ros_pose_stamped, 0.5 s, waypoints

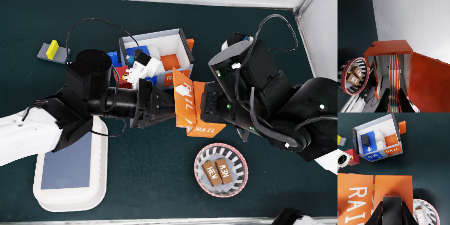R 255 -138 247, 58 15 -80, -1 -98 -19, 22. L 251 -72 212, -2 -98 -18, -5 -18 98, 10. Camera 1 2 714, 43 -10 -90, -5 -99 9
right_pose: {position: {x: 0.2545, y: -0.1378, z: 0.2472}, orientation: {x: -0.949, y: 0.031, z: -0.301, w: 0.090}}
right_gripper: {position: 0.0220}
left_pose: {position: {x: 0.2506, y: -0.0722, z: 0.2121}, orientation: {x: 0.767, y: -0.026, z: 0.008, w: 0.641}}
left_gripper: {position: 0.0097}

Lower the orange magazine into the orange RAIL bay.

right_pose: {position: {x: 0.2570, y: -0.1366, z: 0.2494}, orientation: {x: -0.947, y: 0.031, z: -0.305, w: 0.095}}
right_gripper: {position: 0.0000}
left_pose: {position: {x: 0.2511, y: -0.0898, z: 0.1862}, orientation: {x: 0.774, y: -0.005, z: 0.003, w: 0.633}}
left_gripper: {position: 0.0000}
